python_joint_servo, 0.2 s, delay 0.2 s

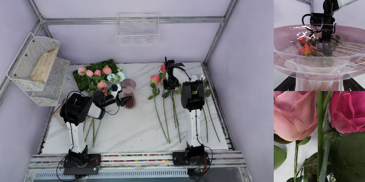R joints 8 133 111 -64 0 6, 459 -236 36, 5 1 -100, 3 -100 -1, 0. L joints -18 115 37 78 47 0, 371 51 142, 42 -91 0, -91 -42 1, 74. Camera -194 -6 994, 56 0 -83, -2 -100 -1
right.servo_j([0.141, 2.327, 1.934, -1.121, -0.002, 0.107])
right.gripper.move(0.000)
left.servo_j([-0.312, 2.002, 0.652, 1.360, 0.819, -0.005])
left.gripper.move(0.074)

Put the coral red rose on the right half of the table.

right.servo_j([0.141, 2.327, 1.934, -1.123, -0.002, 0.107])
right.gripper.move(0.026)
left.servo_j([-0.305, 2.003, 0.643, 1.351, 0.823, -0.007])
left.gripper.move(0.094)
